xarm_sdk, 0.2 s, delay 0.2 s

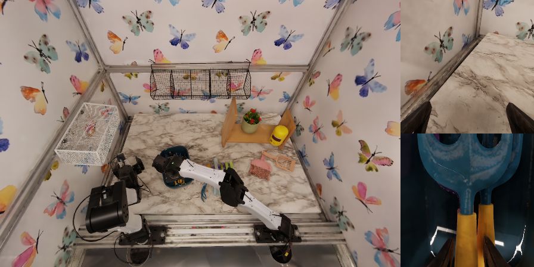R 275 174 43, 32 8 -95, 28 -96 2, 35. L 325 425 101, 85 43 -30, 45 -89 2, 93. Camera -110 51 902, 62 -1 -79, -1 -100 0
right.set_servo_cartesian([274.8, 174.1, 43.2, 179.1, -19.0, 16.7])
right.set_gripper_position(322)
left.set_servo_cartesian([325.4, 425.4, 101.1, 176.9, -72.5, 30.0])
left.set_gripper_position(850)

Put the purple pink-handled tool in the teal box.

right.set_servo_cartesian([272.8, 164.5, 140.3, 179.1, -31.3, 16.5])
right.set_gripper_position(330)
left.set_servo_cartesian([325.4, 425.2, 101.3, 176.5, -72.6, 30.4])
